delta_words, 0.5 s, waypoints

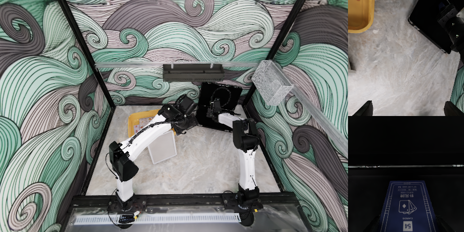R 307 823 735, 19 65 73, 97 0 -25, 60. L 77 620 453, 34 85 41, 86 -46 24, 79. Camera 891, 0 76 65, 100 0 0

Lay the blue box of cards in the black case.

R left 3 down 42 near 10 tipaway 1 close 3 L open 1
